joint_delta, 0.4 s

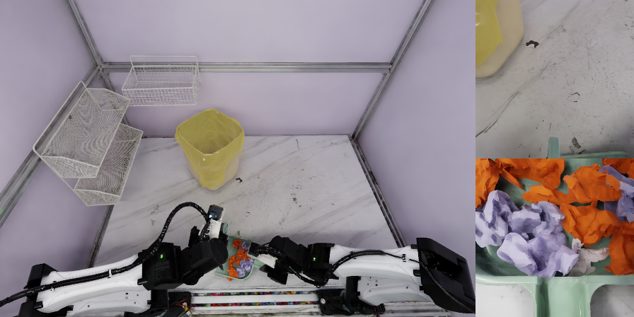R joints 68 71 29 -15 -1 -2, 104 -35 44, 19 50 -84, 94 -34 2, 24. L joints -77 47 43 -41 -46 -33, 167 110 219, 80 -33 -50, -39 -92 -3, 8. Camera -128 71 893, 63 -2 -77, -2 -100 1

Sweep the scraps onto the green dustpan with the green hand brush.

R500482500499501504476 L740419426580627889492
